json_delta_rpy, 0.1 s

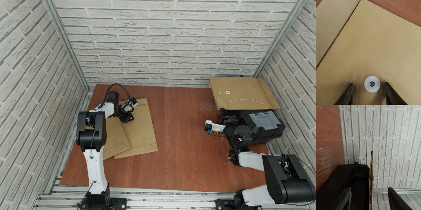R 400 -262 183, 99 16 -3, 3 1 100, 56. L 491 245 16, 36 -41 -84, -75 -67 0, 48. Camera -120 70 889, 63 0 -78, 1 -100 1

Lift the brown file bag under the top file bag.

{"right": {"position": {"x": -0.1, "y": 0.4, "z": 0.3}, "grip": 0.59}}
